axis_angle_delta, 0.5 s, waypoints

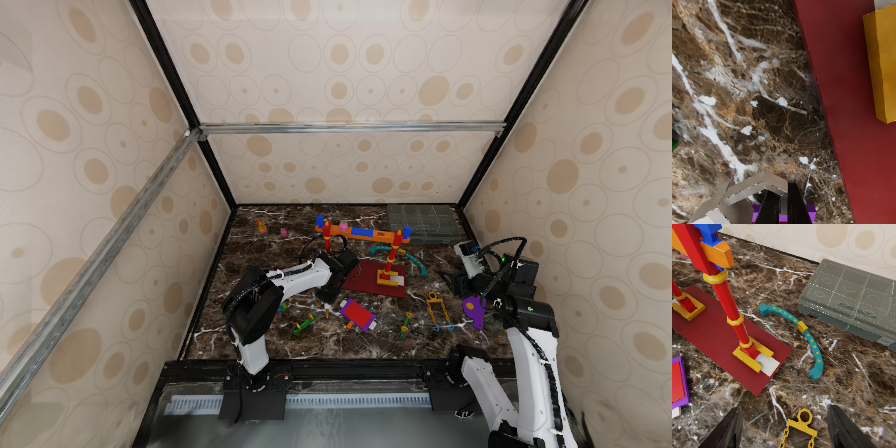R 227 -275 261, 75 35 -57, 42 -91 0, 53. L 251 80 61, 16 2 -99, 85 -51 12, 4. Camera -126 71 897, 65 -2 -76, -2 -100 0

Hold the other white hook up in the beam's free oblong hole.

right gripper: 5.4
left position: 0.3 -0.9 -2.3; rotation: -0.58 -0.52 -0.63 0.8; gripper: 0.0
